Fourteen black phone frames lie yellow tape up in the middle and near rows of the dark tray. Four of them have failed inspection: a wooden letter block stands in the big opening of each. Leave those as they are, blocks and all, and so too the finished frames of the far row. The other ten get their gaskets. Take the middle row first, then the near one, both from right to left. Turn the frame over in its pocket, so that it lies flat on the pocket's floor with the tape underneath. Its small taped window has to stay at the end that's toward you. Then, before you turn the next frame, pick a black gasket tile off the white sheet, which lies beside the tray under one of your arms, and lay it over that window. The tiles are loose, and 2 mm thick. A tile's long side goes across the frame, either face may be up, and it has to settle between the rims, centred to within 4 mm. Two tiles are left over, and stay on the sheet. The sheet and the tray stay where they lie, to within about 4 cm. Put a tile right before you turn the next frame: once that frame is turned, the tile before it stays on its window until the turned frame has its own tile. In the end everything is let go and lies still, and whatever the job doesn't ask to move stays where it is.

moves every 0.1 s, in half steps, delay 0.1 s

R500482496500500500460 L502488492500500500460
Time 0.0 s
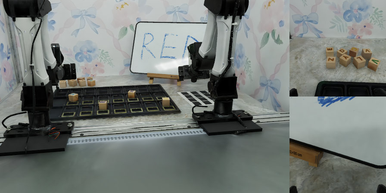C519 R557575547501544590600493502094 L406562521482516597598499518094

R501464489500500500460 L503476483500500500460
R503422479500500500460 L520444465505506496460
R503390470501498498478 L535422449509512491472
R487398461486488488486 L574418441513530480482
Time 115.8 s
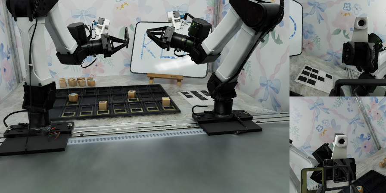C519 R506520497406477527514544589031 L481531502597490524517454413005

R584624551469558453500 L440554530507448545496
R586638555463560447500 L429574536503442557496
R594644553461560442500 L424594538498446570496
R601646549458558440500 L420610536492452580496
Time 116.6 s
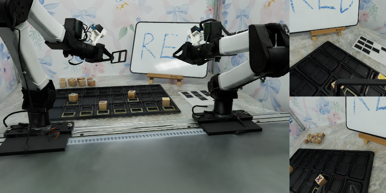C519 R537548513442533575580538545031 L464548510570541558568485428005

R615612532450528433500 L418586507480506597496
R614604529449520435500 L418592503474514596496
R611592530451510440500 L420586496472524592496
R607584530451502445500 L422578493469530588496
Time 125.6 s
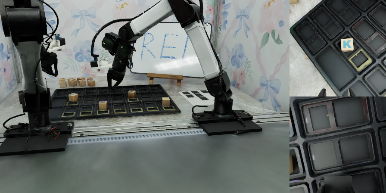C519 R457579501464593501499499600030 L409558489520581555585514449027

R368496454494470510500 L502488508507500499500
R411518459492478509500 L502494505
R440534469492484509500
R466530474495488509500
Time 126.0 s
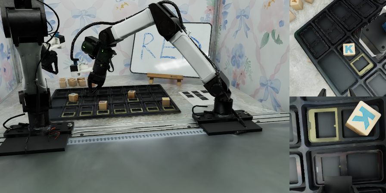C519 R443585498465594496490500600030 L410556490520579558586515450027

R467520481495490513500
R466508483497490514500
R464502482497492517500
R466494483496492516500
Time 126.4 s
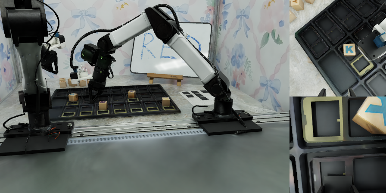C519 R443590498465594496490500599030 L410556490520579558586515450027

R470492481497492514500
R472492480496492511500
R474494481496492511500
R474494481496492511500
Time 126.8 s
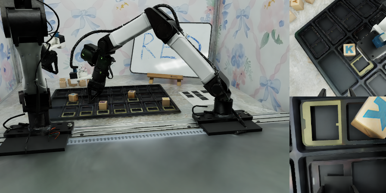C519 R442590498464593496490500599030 L410556490520579558586515450027

R474494481496492511500
R477494480497492510500
R482494483496494507500
R488494489497496505500
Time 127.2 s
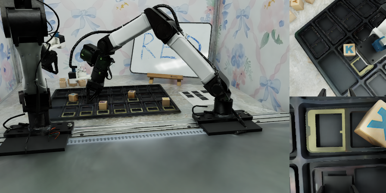C519 R439590496461592494487501599030 L410556490520579558586515450027

R495494497
R499496502
R500496504
R500496504
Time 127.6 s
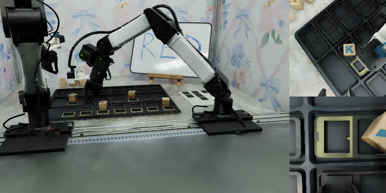C519 R439590495460591493486502599030 L410556490520579558586515450027

R502496505
R500496504
R502496505
R500496504
R501496503
R499496502
R501496503
R501496503
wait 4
R499496502500500500514
R500496500500500500506
R499496502
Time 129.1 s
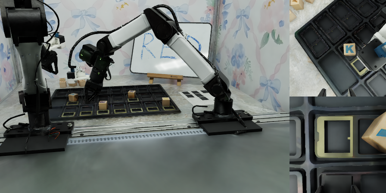C519 R439590495460591492486502599040 L409556490520579558586515450027

R497496501
R497496501
hold
hold
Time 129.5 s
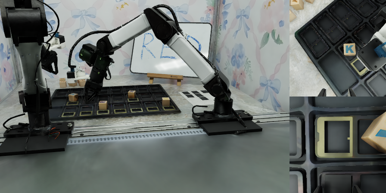C519 R439589495460591493486502599036 L409556490520579558586515450027

hold
R500480500
R500460500
R514426503503500495500
R529398505503502490500
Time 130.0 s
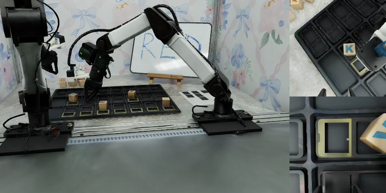C519 R438586495460592492486502599036 L409556490520579558586515450027

R582430509507502472500
R629466515511502456500
R657504519512502445500
R663530520511500440500
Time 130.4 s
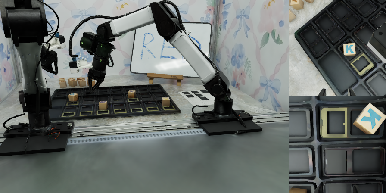C519 R450578497473596496487500599036 L409556490520579558586515450027

R640538516509498448500
R618532511508496457500
R581524506507496472500
R551520503505496482500
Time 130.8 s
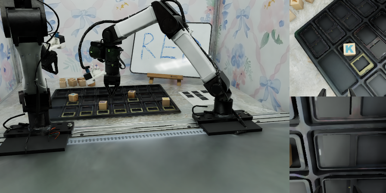C519 R467586499497600499486501599036 L409556490520579558586515450027

R529512502505498491500
R518510501505498496500
R513506501
R511500501
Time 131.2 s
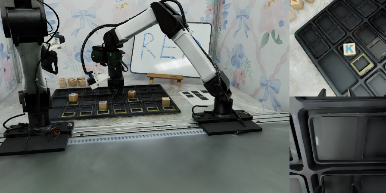C519 R469589499500600500485500599036 L409556490520579558586515450027

R509496500
R512496500
R512496500
R512496500
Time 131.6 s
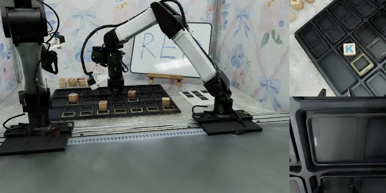C519 R469589499500600500485500599036 L409556490520579558586515450027

R510494499
R504492500
R503490499
R502494501
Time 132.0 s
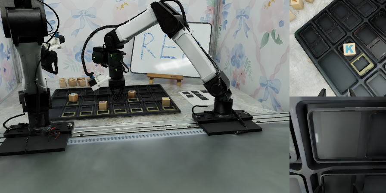C519 R470589499500600500485500599036 L409556490520579558586515450027

hold
hold
hold
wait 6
R501502498498500499469
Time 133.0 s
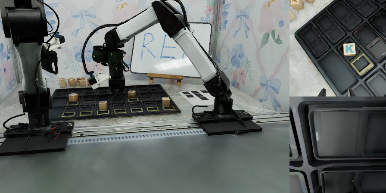C519 R470588499500600501485499599036 L409556490520579558586515450027

R501502498498500499469
R501502498500500500485
hold
hold
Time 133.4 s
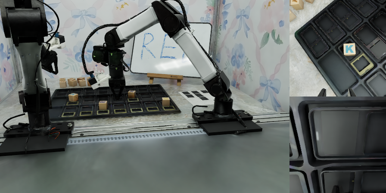C519 R470588499500600501485499599002 L409556490520579558586515450027

hold
R499504502
R499510502
R499512502
R498512503
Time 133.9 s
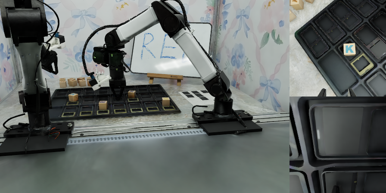C519 R471589499501600500485500599002 L409556490520579558586515450027

R495508504
R495504504
R495502504
R495502504
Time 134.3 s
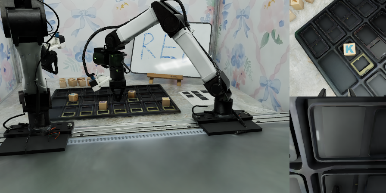C519 R471590499500600501485500599002 L409556490520579558586515450027

R497502505
R498502503
R498502503
hold
hold
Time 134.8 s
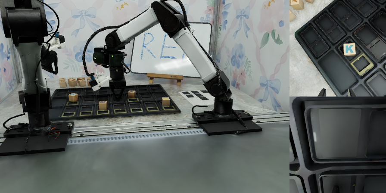C519 R470590499499600501485499599002 L409556490520579558586515450027

R500506500
R500510500
R500512500
R502516501
R502516501
R503518502
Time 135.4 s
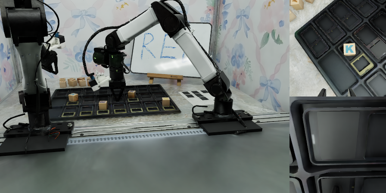C519 R470590500499600501485498599002 L409556490520579558586515450027

R503522504
R503524504
R504526505
R505530503497500494500
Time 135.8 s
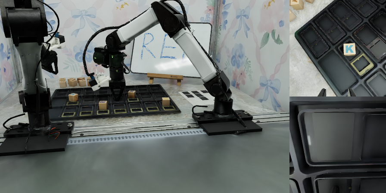C519 R470591501498600502485498599002 L409556490520579558586515450027

R503530502497500494500
R503528502497500494500
R503528502497500494500
R504528500498500495500
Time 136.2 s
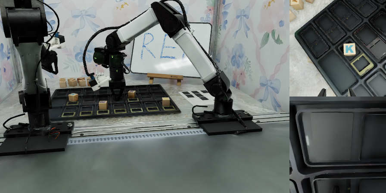C519 R470591501498600502485498599002 L409556490520579558586515450027

R504526500498500495500
R500500500500500500500
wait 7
R501500503
R500500504
R499500506
R500498509
R500498509
R498498508
R498498503
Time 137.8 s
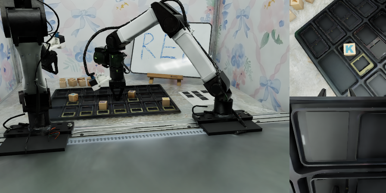C519 R470591502498600502485498599002 L409556490520579558586515450027

R498498503
R499500502
hold
R500500500
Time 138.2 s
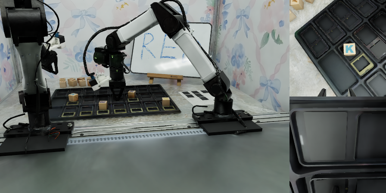C519 R470591502498600502485498599002 L409556490520579558586515450027

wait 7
R499500502
R501500503
R500500504
R499502506
R498502508
R499502506
R500502504
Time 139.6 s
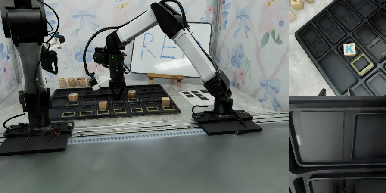C519 R470591503498600502485498599002 L409556490520579558586515450027

R500502504
R499502502
R499502502
R500500500
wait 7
R500486500
R500472500
R503468483
R505468466
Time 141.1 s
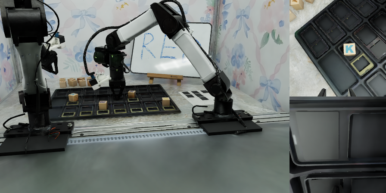C519 R469590504498600502485498599002 L409556490520579558586515450027

R509482455
R510488449
R507490458
R503494470
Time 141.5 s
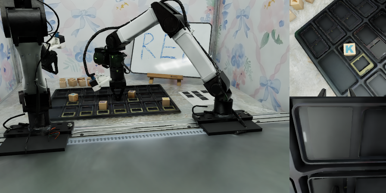C519 R471591500499600503484497599002 L409556490520579558586515450027

R503498479
R503500479
R503500479
R503500479
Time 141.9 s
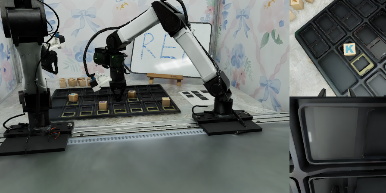C519 R471591500498600504484496599002 L409556490520579558586515450027

R503500479
R503500479
R503500479
R503500479
R503500479
R503500479
R502480480
R504460481
R504434481
R503410479
R500440470
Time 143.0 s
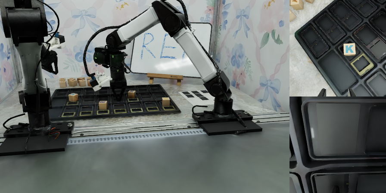C519 R471588500500600503484497599002 L409556490520579558586515450027

R502478460
R506502457
R500510468
R489496482500502509500
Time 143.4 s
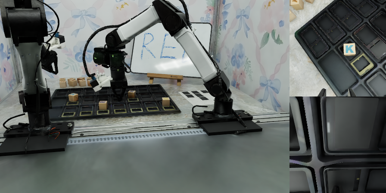C519 R473590496503600502483499599002 L409556490520579558586515450027

R487490490500502512500
R490490490500502509500
R491490488500502509500
R491490488500502509500
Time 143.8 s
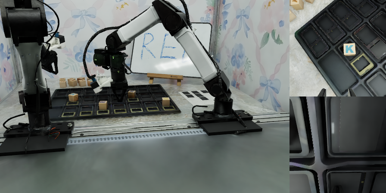C519 R473591496502600502484499599002 L409556490520579558586515450027

R491490488500502509500
R491488488498502508500
R491490488499502506500
R491488488499502506500
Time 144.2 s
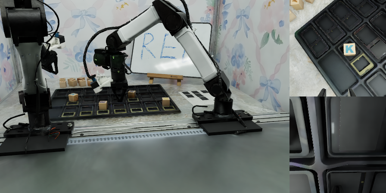C519 R473590496502600502484498599002 L409556490520579558586515450027

R491488488499502506500
R490488490499502506500
R489488491499502506500
R490488494499502506500
R489488496499502506500
R488488498498502508500
R486488497498502508500
R485488498500502509500
R485488498498502508500
R485488498499502506500
R485488498499502506500
R489490496499500506500
R492490493
R492490493
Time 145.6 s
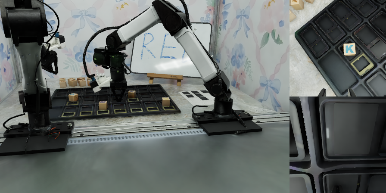C519 R472590497500600503484497599002 L409556490520579558586515450027

R493490492
R495490493
R496490495
R497490496
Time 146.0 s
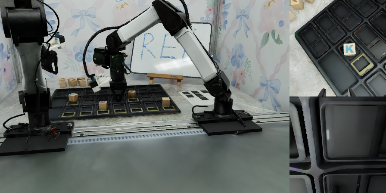C519 R471590497499600502484498599002 L409556490520579558586515450027

R497490498
R498490499
R500490500
R499490502
